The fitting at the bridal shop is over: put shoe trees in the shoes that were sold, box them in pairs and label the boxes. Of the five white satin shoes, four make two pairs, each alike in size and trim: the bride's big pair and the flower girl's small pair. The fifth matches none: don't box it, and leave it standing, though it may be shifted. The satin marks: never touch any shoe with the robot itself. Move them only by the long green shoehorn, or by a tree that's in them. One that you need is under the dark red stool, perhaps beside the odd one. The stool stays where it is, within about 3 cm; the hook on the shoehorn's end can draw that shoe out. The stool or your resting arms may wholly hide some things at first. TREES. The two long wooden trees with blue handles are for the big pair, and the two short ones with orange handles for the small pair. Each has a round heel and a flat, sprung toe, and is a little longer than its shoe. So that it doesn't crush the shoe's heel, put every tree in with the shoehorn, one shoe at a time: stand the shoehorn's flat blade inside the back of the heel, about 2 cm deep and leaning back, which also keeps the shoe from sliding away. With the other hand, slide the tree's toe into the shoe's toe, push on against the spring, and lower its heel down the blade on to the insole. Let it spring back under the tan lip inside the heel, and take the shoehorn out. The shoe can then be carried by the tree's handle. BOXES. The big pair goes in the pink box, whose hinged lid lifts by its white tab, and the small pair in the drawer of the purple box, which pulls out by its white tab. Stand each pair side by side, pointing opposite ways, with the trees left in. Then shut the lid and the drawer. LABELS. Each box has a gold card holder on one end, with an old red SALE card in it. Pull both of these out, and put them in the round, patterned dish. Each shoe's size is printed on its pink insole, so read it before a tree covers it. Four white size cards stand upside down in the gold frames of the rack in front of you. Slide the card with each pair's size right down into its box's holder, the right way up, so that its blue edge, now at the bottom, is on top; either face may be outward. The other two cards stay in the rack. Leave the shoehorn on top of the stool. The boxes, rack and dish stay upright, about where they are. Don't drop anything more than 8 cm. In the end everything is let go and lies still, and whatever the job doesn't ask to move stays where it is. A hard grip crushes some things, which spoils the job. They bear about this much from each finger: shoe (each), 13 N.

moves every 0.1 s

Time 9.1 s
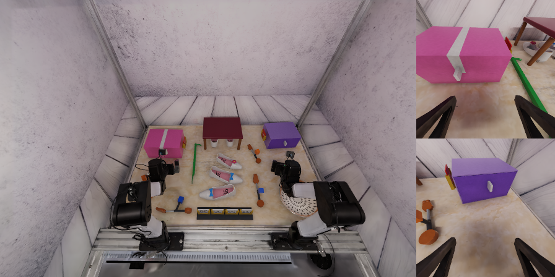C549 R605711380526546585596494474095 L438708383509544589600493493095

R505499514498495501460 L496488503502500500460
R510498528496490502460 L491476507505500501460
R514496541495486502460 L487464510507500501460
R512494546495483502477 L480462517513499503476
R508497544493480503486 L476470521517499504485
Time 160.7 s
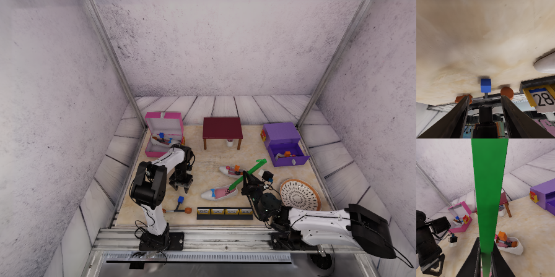C549 R540674345476503597587544521013 L460713338494593465596495472051

L495504484495502501500
L496501487495502500500
L497500487495502500500
L497499488496502500500
L497499487495501500500
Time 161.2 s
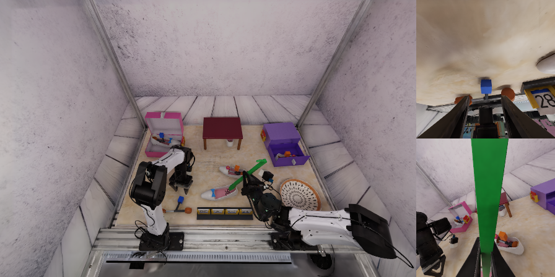C549 R540674345475503597587545521013 L459714337494593465596496472051

L497499487495501500500
L497499488496501500500
L498498491496501500500
L499498493
L499498496
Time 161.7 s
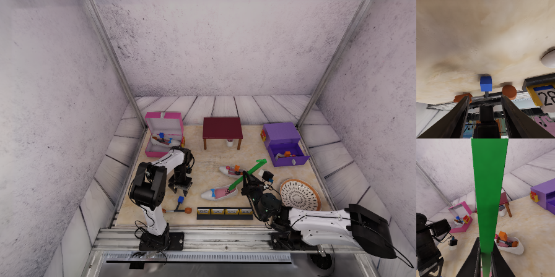C549 R540674345475503597587545521013 L459714334493592462595495470051

L500499498
hold
hold
hold
hold
R502500501500498500490 L501509501502499500500
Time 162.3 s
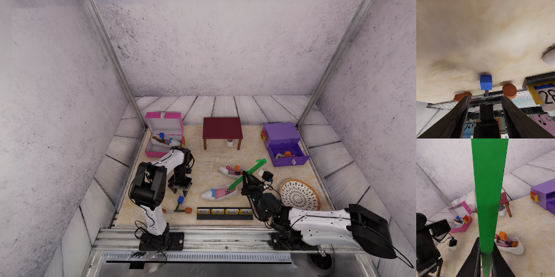C549 R540673345475503597587545521013 L458713334493592461595495470051

R504501501500496499490 L502517500
R504502502500496499490 L502517501
R508505503499497498490 L502518502503499499500
R511510504499498497490 L503519503504499499500
R511511503499499497490 L503518501503499499500
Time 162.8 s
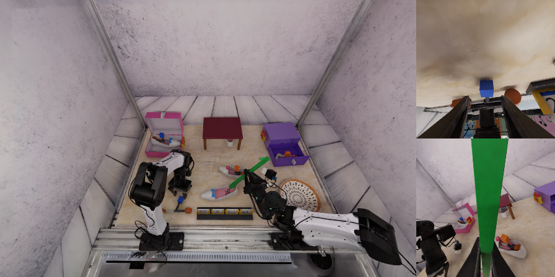C549 R541670345472501596585547525013 L458718332493592461595495470051

R508513501499499496490 L503516500
R503513500498499496490 L503513501502499500500
R503513500498499496490 L502513499
R504512501498500496490 L502512499
R504511501499500497490 L502512497500499500500
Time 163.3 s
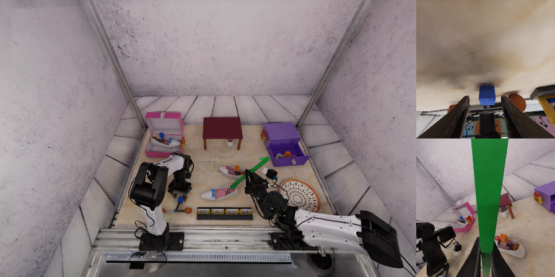C549 R542671346470501596585547525013 L457721331493592461595495470050

R504510501499501497490 L502511497
R502506500 L502509499
L502508500
L503506501
L503506501
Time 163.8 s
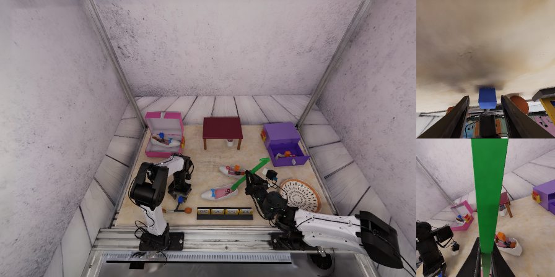C549 R543673346471503596586545525013 L457723330493592461595495470050

L503506501
L503506501
L502505501
L502504500
L501503499
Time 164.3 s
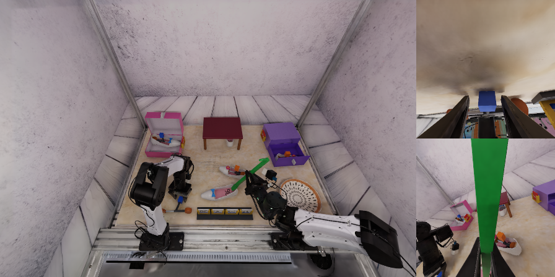C549 R543674346471503596586544525013 L457724330494592462596495471050

L500502499
hold
hold
hold
hold
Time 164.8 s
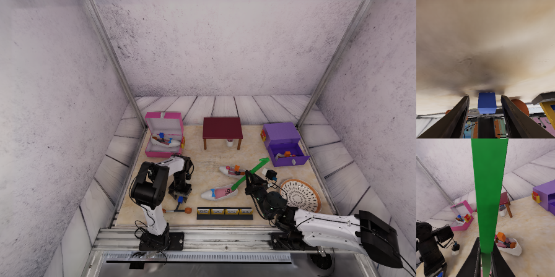C549 R543673346471503596586545525013 L457724330494592462596495472050

L500500500499500500460
L500500500499500500460
L500499500499500500468
L500499500500500500477
L500499500500500501477
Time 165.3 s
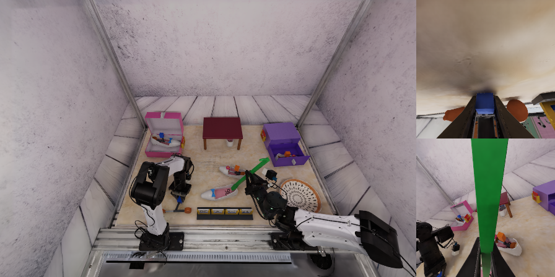C549 R543673346471503596586545525013 L458724330494592461596495472024

L500499500500500501477
L500479502502500501490
L499459504503500500490
L499454512512501500490
L498457518520501499490
L496468519524501500490
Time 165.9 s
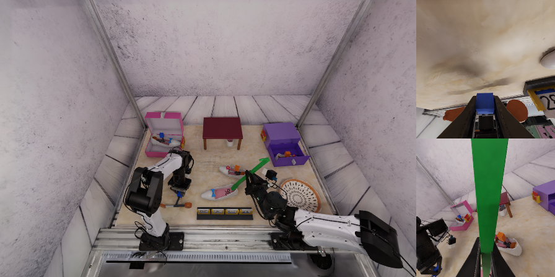C549 R543673346471503596586545525013 L459713334496596473596496471024

L495477523526500500490
L495484525527500500490
L496487527529500500490
L497487530531500500490
L498486535532500500490
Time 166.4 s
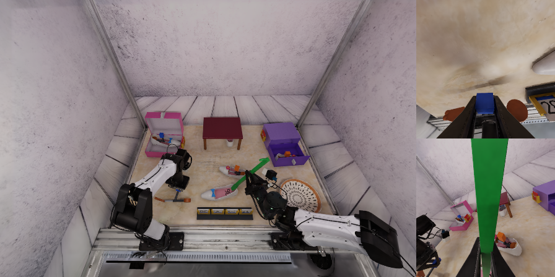C549 R543673346471503596586545525013 L457708340496600501595504470024

L498485538534500499490
L498485540535500499490
L498484541536500499490
L499482543536500499490
L500480546537501498490
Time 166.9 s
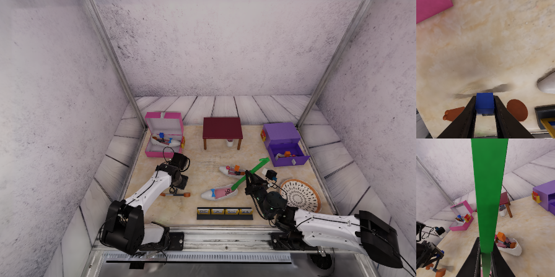C549 R543673346471503596586545525013 L456708348496595532595513473024

L501479546538501498490
L501477547539501498490
L500474548541501498490
L501471549542501498490
L501468549543500498490
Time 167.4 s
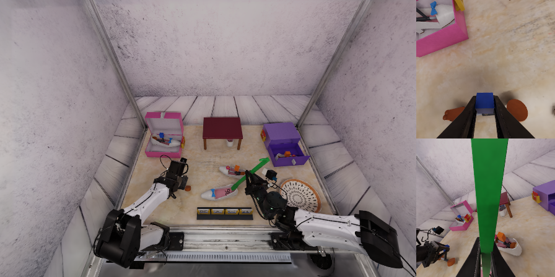C549 R543673346471503596586545525013 L456710356498580560595520476024

L501465550543500497490
L501462550544500497490
L500461549545500497490
L498462548545499497490
L497463543544499497490
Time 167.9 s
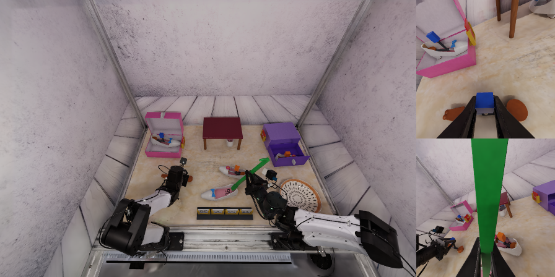C549 R543673346471503596586545525013 L457710369501553585595526483024

L497465536542499497490
L496472524532499498490
L496478513523499498490
L495482506515498499490
L495486503511498499490
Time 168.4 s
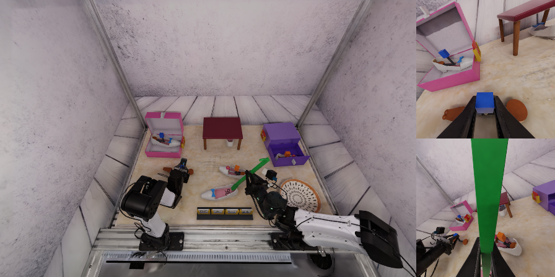C549 R543673346471503596586545525013 L457710376502532595595528488024

L495489503509498499490
L495489502508498500490
L495492500506498500490
L494495499504499500490
L494498498503499500490
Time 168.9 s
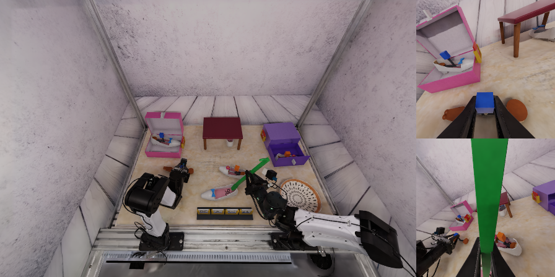C549 R543673346471503596586545525013 L457710377502529596595528489024

L494499498503499501490
L494499498
L494499498
L494498497
L494499497
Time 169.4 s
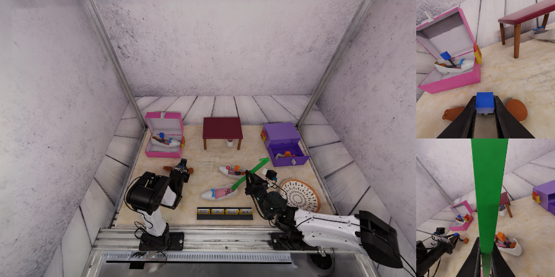C549 R543673346471503596586545525013 L457710377502528596596528490024

L494499497
L495499498
L497499499
L498499500
hold
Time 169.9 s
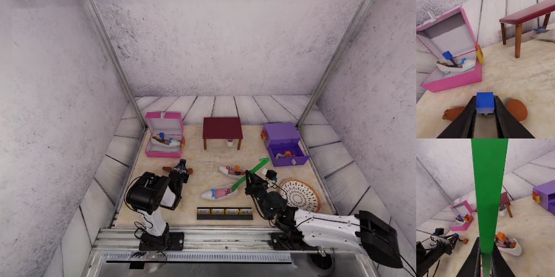C549 R543673346471503596586545525013 L456710376502527596596528491024

hold
hold
hold
L500499500500499500531
L500499500500499500531
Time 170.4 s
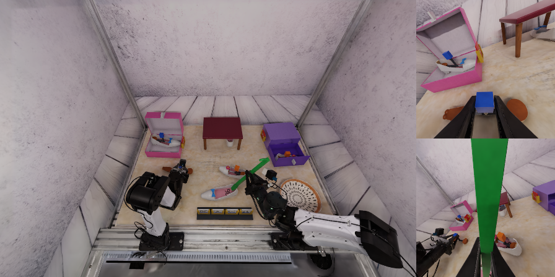C549 R543673346471503596586545525013 L455711376501528596595529491040

L500499500500499500526
L501495502
L502493502503500498500
L502493502503500498500
L502494503495498499500
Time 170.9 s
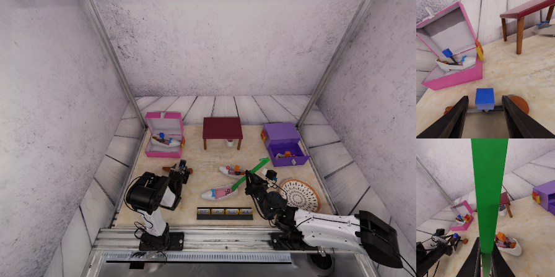C549 R543673346471503596586545525013 L455712376500530595595530491054

L502494503488496500500
L501494504482494500500
L501499501478493500500
L499514495471492502500
L497523490467492503500
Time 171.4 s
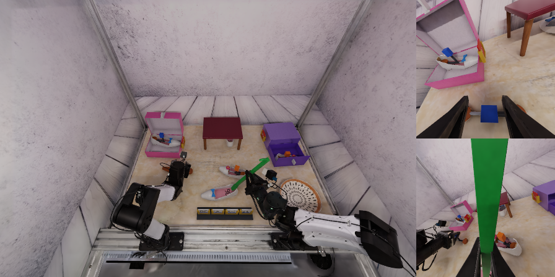C549 R543673346471503596586545525013 L456707380494546589595529492054

L496521488467492503500
L496516487469491503500
L496513487470491503500
L496513486470491503500
L495517483468491504500
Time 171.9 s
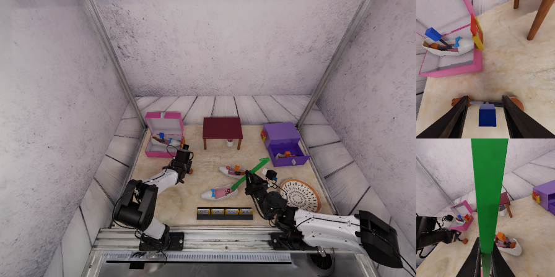C549 R543673346471503596586545525013 L456708380485571569596528491054

L494517480467491504500
L494513481474492503500
L495509484481494502500
L496507484488496501500
L498505489492497500500
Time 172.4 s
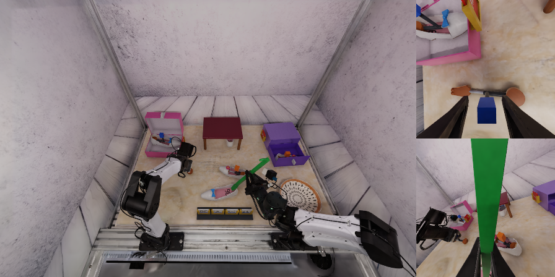C549 R543673346471503596586545525013 L455711378479584550595529491054

L500502493495498500500
L501500496497498499500
L501499498
L501498499
L501499500
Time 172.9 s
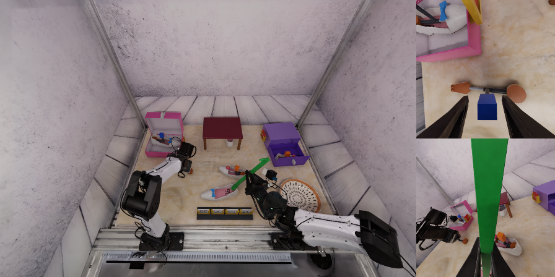C549 R543673346471503596586545525013 L454711376478586546595529491054

hold
hold
hold
hold
hold
hold
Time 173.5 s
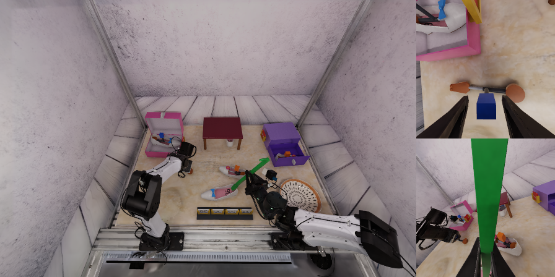C549 R543673346471503596586545525013 L455711376478586546596528491054

L500499501501500500460
L500499500501500500460
L500499500501500500465
L500499501501500500477
L500499500501500500477
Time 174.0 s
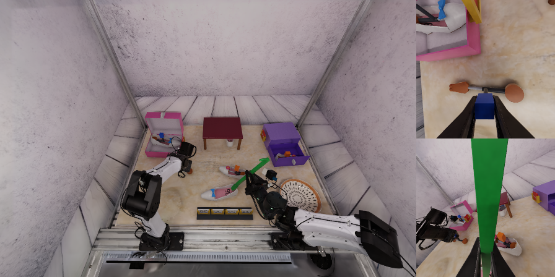C549 R543673346471503596586545525013 L455711376478586546596528491024

L500499500501500500477
L502482494498500499490
L504464488496500498490
L520454484498499491490
L535451480502497483490
L541462473501496479490
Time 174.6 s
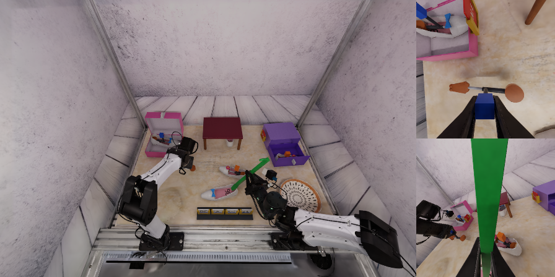C549 R543673346471503596586545525013 L461700373486588546598520492024

L540474469499495478490
L533480473497495481490
L533479475498495481490
L534477475499495480490
L532476478500495481490
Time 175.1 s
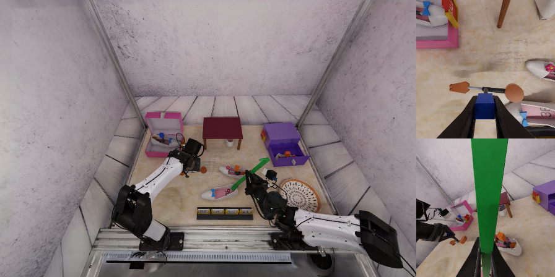C549 R543673346471503596586545525013 L475693364504589545600497496024

L534474477500495481490
L534474477500495480490
L532476478499495482490
L533474478500494480490
L534473478499493479490
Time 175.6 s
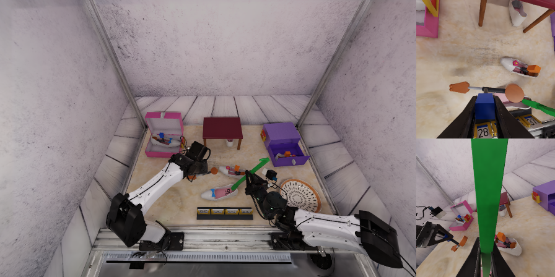C549 R543673346471503596586545525013 L488687356521587545597476502024

L532474479500493480490
L533473480500494479490
L535471481501494478490
L533473483501495479490
L535473482502496479490
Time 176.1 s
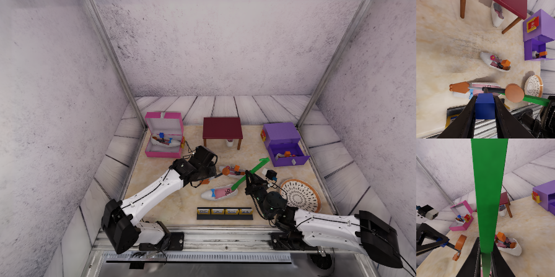C549 R543673346471503596586545525013 L501679347537581546589455507024

L535473482502496479490
L533475483502497481490
L533479486503497481490
L530482490504497483490
L523486494504497486490
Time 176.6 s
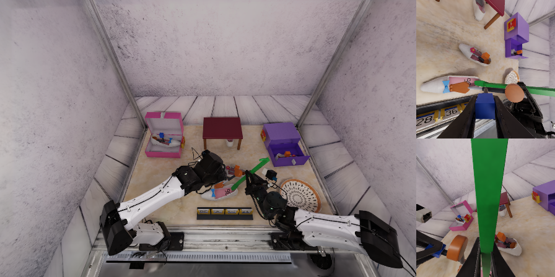C549 R543673346471503596586545525013 L515674340552572547579439507024

L513494499504497490490
L506500502503497494490
L502505502503498497490
L502503501503499498490
L502503501503500498490
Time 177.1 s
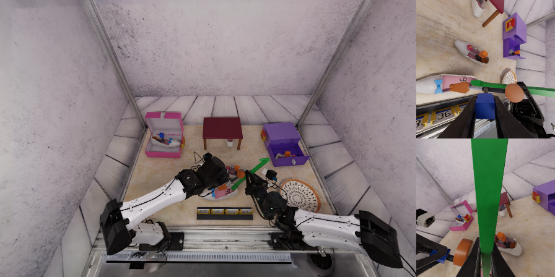C549 R543673346471503596586545525013 L517677339553570548576436509024

L502503501
L501502501
L501502501502500499490
L501502501
L502501501
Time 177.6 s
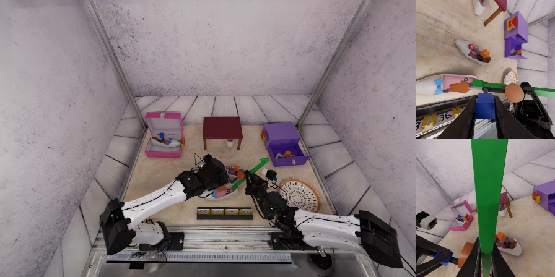C549 R543673346471503596586545525013 L517680339553570547576436509024

hold
L502499501
L502498501
L501498501
L501498501
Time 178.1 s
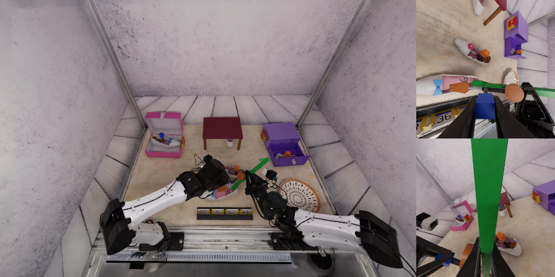C549 R543673346471503596586545525013 L517680339554570548576436509024

L500497501
L500497501
L500498500
hold
hold
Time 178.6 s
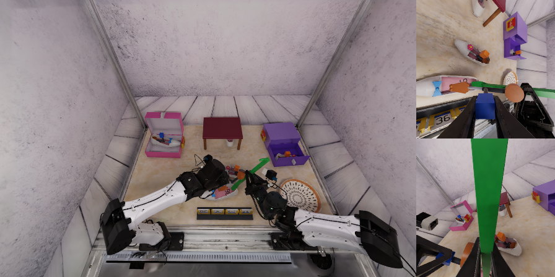C549 R543673346471503596586545525013 L517680340554569549576435508024

L499498499
hold
hold
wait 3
R503500496503500501490 L500504500500501499490
R505501491506501503490 L500506500500503498490
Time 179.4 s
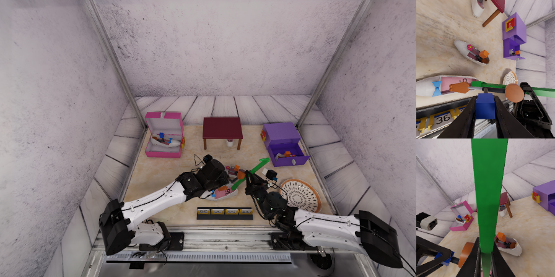C549 R543674345471502596586545525013 L517680339554569549575435508024

R507501492506502502490 L501513501501503496490
R506498495505501502490 L504517503502503494490
R505494498504501501490 L499525502501502496490
R504495499 L494529502500501498490
R503497499 L495519502
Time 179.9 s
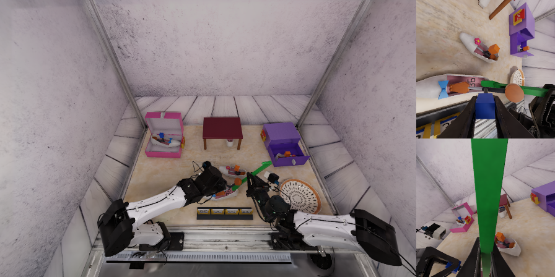C549 R544674344472498596585545526013 L514693338554570547576436507024

R503497499 L499505503500500497490
R502498499 L503494505501500496490
R502499499 L496498504500500504490
L486507502499500513490
L480510502498499519490
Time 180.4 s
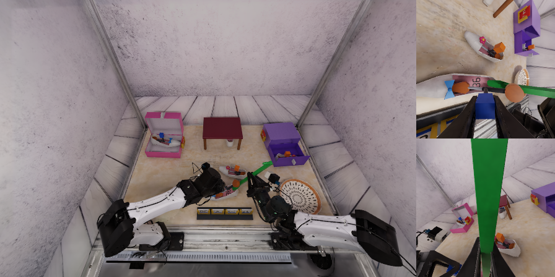C549 R545674344472497596585545527013 L512695337551572546579440507024

L478511503498498523490
L483513503498498524490
L486515501498499524490
L494514501498500521490
L499512501498500519490
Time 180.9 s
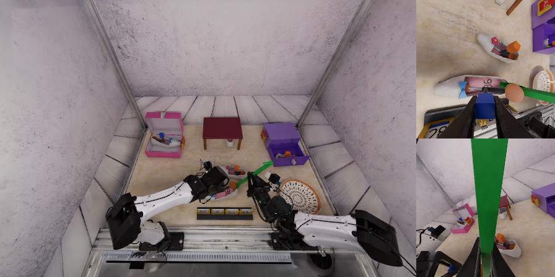C549 R545673344471496596585545527013 L510697338533583545591459508024

L499508503499500514490
L493508502499499510490
L489508501499499507490
L490508500499499506490
L489509500499499507490
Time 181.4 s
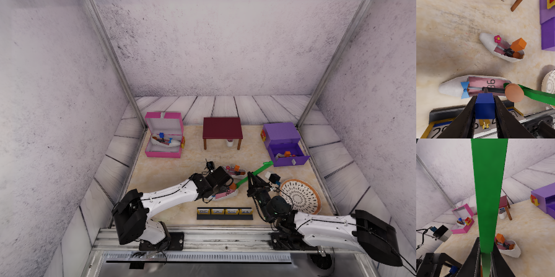C549 R545673344472496596585545527013 L510699338528585545594465507024

L487512499498499507490
L486512499498499507490
L485514498498499507490
L484515497498499508490
L485514497498498507490
L486512498497498507490
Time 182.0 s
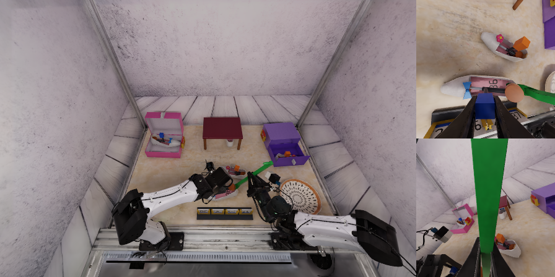C549 R545673344472496596585545527013 L509700338527585545594467506024

L487511498497498506490
L487511498497498506490
L487510498497498506490
L487511498497498506490
L488510498497499506490
L489510498497499506490
L491508498498499505490
L493507498498499504490
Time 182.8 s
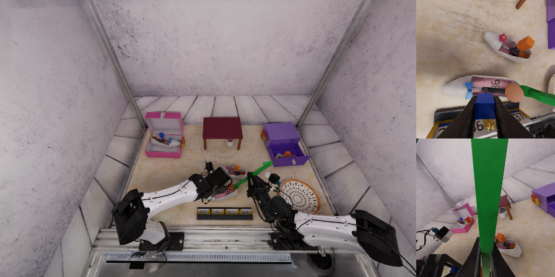C549 R545673344471496596585546527013 L508701338525586545595469507024

L494506498499499504490
L495505498499500503490
L496503499
L498501499
hold
